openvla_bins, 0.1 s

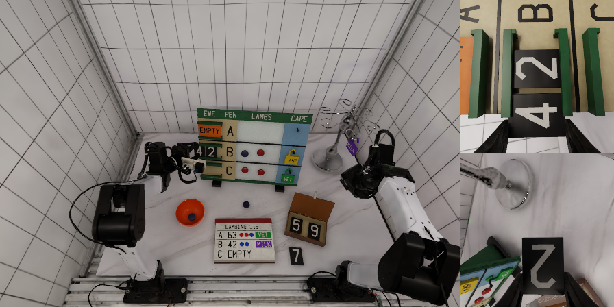R 430 108 838, 0 19 98, 49 85 -17, 43. L -145 -9 936, 60 -40 69, -2 86 51, 59. Camera 885, -1 -65 -76

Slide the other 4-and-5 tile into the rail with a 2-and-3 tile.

128 128 128 128 128 128 89 128 128 128 128 128 128 222
